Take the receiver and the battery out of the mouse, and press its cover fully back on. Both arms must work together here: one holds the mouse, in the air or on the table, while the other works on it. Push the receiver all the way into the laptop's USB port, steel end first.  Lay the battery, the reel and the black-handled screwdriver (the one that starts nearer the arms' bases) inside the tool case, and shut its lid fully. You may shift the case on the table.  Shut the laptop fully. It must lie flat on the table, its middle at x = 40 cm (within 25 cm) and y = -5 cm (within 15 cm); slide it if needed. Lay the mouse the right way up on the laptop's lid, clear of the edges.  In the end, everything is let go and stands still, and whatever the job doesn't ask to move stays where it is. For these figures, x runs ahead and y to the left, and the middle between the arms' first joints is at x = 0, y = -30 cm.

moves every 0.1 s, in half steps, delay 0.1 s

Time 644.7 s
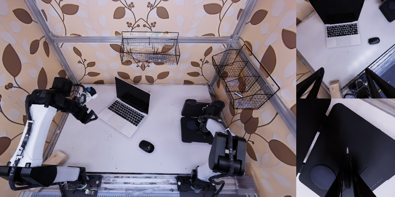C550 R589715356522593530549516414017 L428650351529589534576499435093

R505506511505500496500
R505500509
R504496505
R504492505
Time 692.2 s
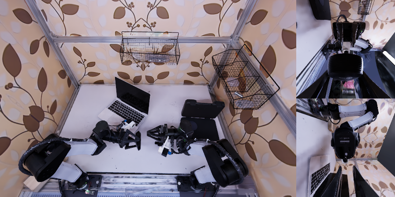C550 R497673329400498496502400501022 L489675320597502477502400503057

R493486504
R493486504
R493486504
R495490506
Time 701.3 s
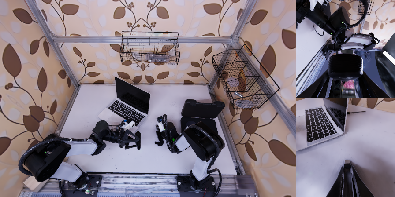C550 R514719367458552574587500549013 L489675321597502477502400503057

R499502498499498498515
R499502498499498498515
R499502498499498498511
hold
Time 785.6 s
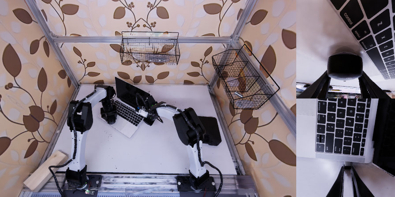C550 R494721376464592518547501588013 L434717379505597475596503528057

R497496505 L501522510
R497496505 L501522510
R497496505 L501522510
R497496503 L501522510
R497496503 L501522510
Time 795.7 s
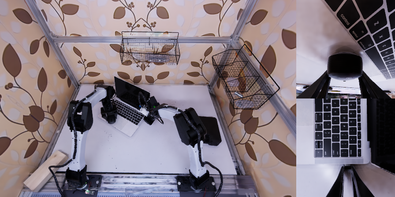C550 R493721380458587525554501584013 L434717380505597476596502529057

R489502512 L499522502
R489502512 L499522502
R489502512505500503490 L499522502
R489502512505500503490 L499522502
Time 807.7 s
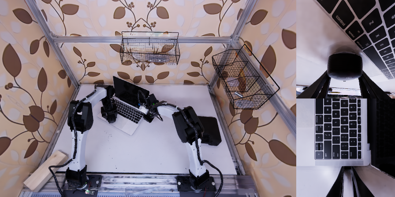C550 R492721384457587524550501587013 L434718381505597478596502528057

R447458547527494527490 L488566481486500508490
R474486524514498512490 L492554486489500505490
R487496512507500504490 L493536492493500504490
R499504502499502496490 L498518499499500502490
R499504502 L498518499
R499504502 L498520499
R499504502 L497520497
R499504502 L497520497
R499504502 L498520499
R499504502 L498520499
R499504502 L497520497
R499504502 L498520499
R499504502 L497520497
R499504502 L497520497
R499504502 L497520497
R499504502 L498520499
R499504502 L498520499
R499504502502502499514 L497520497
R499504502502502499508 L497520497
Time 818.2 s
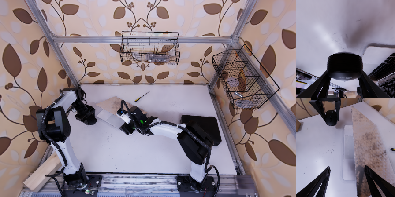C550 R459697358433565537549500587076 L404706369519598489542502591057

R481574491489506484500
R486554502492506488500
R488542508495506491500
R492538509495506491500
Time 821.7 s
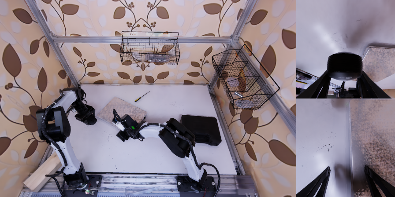C550 R453717356442574533550501587076 L404706369519598489542502591057

R537402483496498495500
R567376493 L527496521498504501490
R584352510507498508500 L556494542498508501490
R605344515511500516500 L595492566498510501490
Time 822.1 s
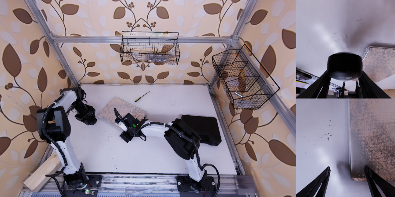C550 R465711354451582528553502585076 L406706371519597487544503590057

R614356506511496516500 L622486572501510502490
R617378486510494514500 L637486562498508501490
R615390474512492513500 L641488548496506499490
R618400461513492515500 L644494536498504499490
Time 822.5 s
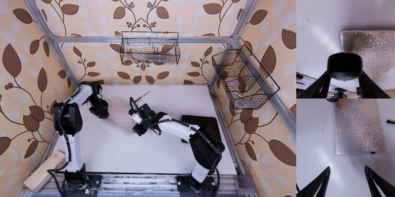C550 R487696355451582531558503582076 L428706383516598487554502584057

R615404453515490516500 L648498529499506498490
R615414443515490516500 L617512522503504497490
R612426433517490516500 L587524518505504496490
R582436446519492515500 L540534507501498498490
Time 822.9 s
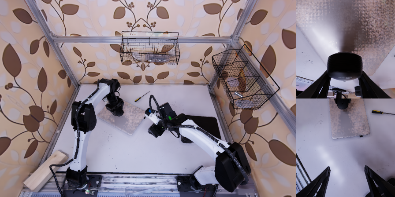C550 R510688347450580533561505579076 L450709386515598486560502580057

R554444463524496516500 L511540507499494498490
R516452485521494515500 L500536506499494498490
R496460495520490513500 L500532506
R488460503520490511500 L500522508
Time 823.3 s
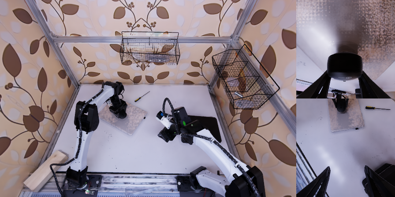C550 R518685342450579536563505578076 L451715386515598484560504580057

R487460506520490511500 L500514508
R487460506520490511500 L500506508
R488460508520490511500 L500504508
R488462508518492511500 L500504508
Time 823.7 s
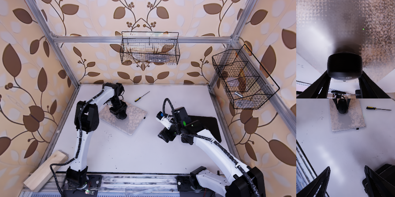C550 R518684342448578536561504579076 L451716386516598484560503580057

R490470509515496510500 L500504508
R492482509510498505500 L500504508
R495494506 L500504508
L500504508
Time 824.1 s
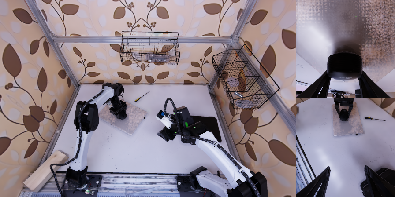C550 R517680343444573540559501581076 L451716386516597485559503581057

L500504508
L500504506
L499504504
L499502502
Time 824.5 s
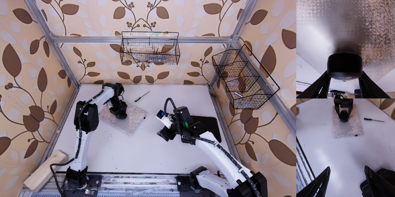C550 R517680343444572540559501581076 L451716386517597485558503581057

L499502502
L499504502
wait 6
L501502502500500500528
L499502502500500500528
L499502502500500500524
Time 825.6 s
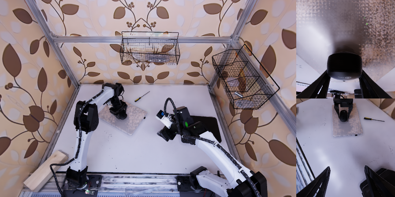C550 R517680343444573540559501581076 L452716387518598487558500581083

L496498495
L496498493
L496498493
L496496493
L498496494
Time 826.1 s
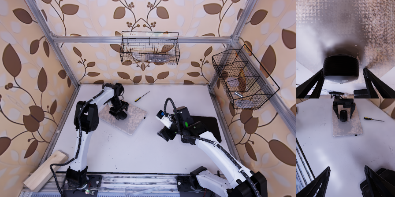C550 R517680343445573540559501580076 L452717387517598486558501581083

L499494498
L500494500
L501494502
L501496502
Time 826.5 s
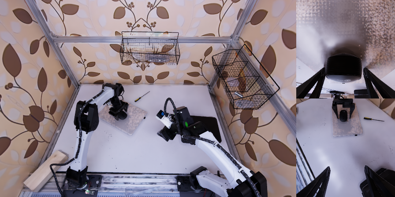C550 R517680343445573540559501580076 L451717386517597485558502581083

L501496504
L501498504
hold
hold
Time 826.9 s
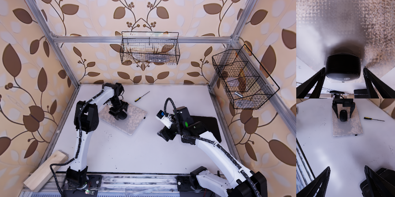C550 R517680343445573540559501580076 L451716387517597486558502581083

hold
L499482498498500501500
L499462496
L498438494502510501500
L495424491504518501500
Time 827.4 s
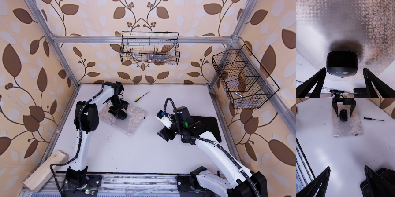C550 R517680343445573540559501580076 L452712388517598487558501581083

L490402480523552501500
L486380473544582501500
L478368452557606504500
L478358448569620507500
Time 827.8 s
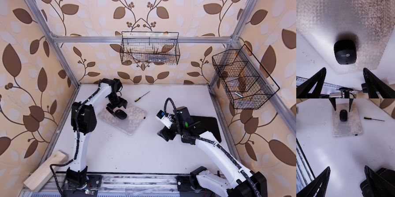C550 R517680343445573540559501580076 L448700383515599492578494562083

L477376442572624512500
L477400438572624518500
L472426433570622525500
L470438434571620529500
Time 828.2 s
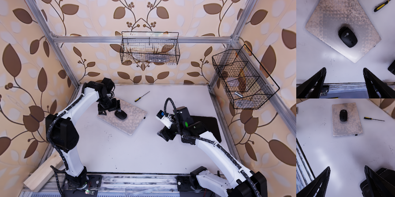C550 R517680343445573540559501580076 L443683369512598513599487506083

L477456444557590523500
L486470454542560515500
L497480484528534509500
L504492501518520503500
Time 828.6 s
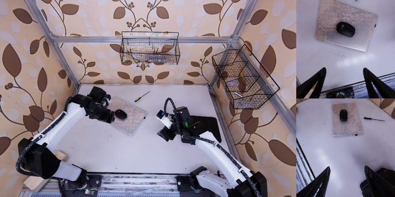C550 R517680343445573540559501580076 L439678357511596527595498470083

L508490512515512502500
L510490512515508500500
L510492512514506498500
L509492510512506499500
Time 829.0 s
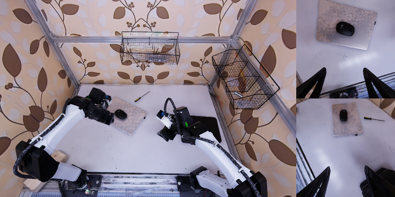C550 R517680343445573540559501580076 L439678358511595528594499467083

L509490508512504499500
L506486507510502497500
L503490503506500498500
hold
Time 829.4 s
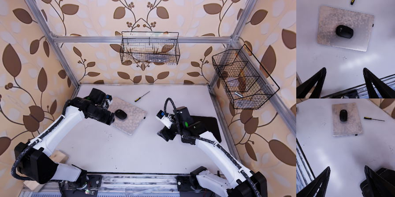C550 R517680343445573540559501580076 L440677359512594533594500465083

hold
hold
hold
hold
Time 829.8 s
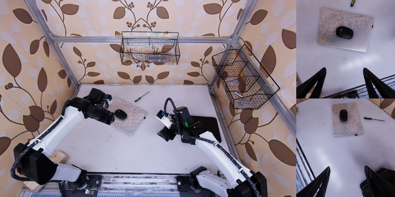C550 R517680343445573540559501580076 L440677359512594533594500465083

hold
hold
hold
hold
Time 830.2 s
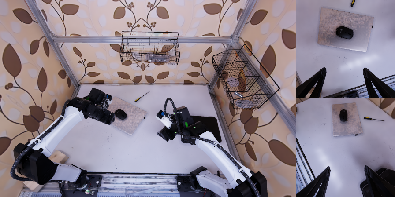C550 R517680343445573540559501580076 L440677359512594533594500465083

hold
hold
hold
hold
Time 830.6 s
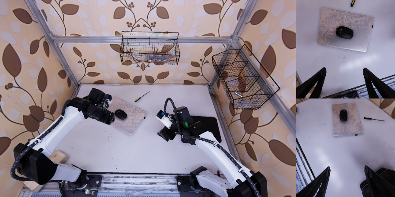C550 R517680343445573540559501580076 L440677359512594533594500465083

done
